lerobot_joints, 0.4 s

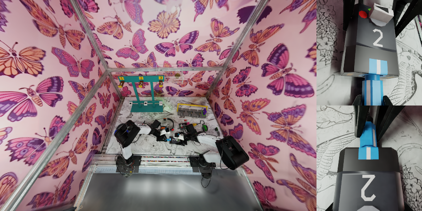R joints 24 79 21 -10 -40 -55, 166 -110 17, 2 72 -69, 100 -4 -1, 64. L joints -41 105 45 -6 49 29, 170 -12 18, -29 -75 -60, -91 2 41, 21. Camera -107 35 872, 63 3 -78, 2 -100 -2
{"right_j1.pos": 23.8, "right_j2.pos": 78.7, "right_j3.pos": 21.3, "right_j4.pos": -9.6, "right_j5.pos": -40.4, "right_j6.pos": -55.4, "right_grip.pos": 70, "left_j1.pos": -41.2, "left_j2.pos": 105.2, "left_j3.pos": 44.6, "left_j4.pos": -6.0, "left_j5.pos": 48.8, "left_j6.pos": 28.9, "left_grip.pos": 23}

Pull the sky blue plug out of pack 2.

{"right_j1.pos": 18.8, "right_j2.pos": 78.0, "right_j3.pos": 21.1, "right_j4.pos": -16.9, "right_j5.pos": -39.7, "right_j6.pos": -62.3, "right_grip.pos": 55, "left_j1.pos": -38.2, "left_j2.pos": 102.0, "left_j3.pos": 40.6, "left_j4.pos": -10.5, "left_j5.pos": 46.0, "left_j6.pos": 33.9, "left_grip.pos": 6}
